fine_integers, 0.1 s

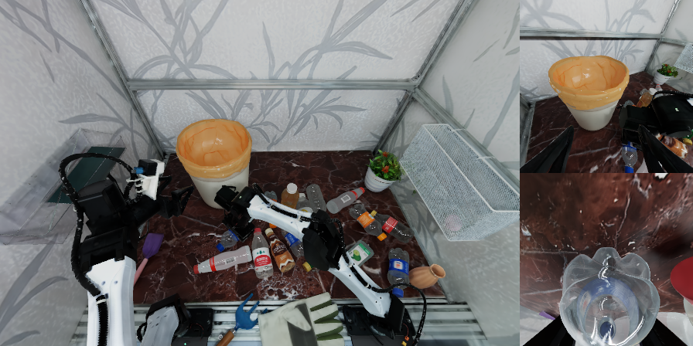R 283 151 30, -2 23 -97, -68 -72 -16, 60. L 295 285 330, 84 -47 -28, -47 -88 8, 81. Camera -49 59 795, 64 0 -77, -1 -100 0
28320,15058,3019,-27282,10581,1554,5986,29468,28527,33007,22124,-4768,16259,8089

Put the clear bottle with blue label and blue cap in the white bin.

28130,14837,4519,-27377,10479,1536,1876,29364,26953,34254,21127,-4991,16670,7984
